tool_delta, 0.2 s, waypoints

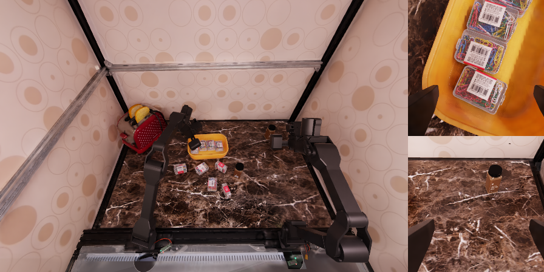R 363 591 477, 1 65 76, 100 -1 -1, 86. L -57 773 617, 35 92 19, 40 4 -92, 83. Camera 876, 0 77 64, 100 1 0

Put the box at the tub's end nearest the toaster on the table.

R500500500500500500500 L494496497497503518499
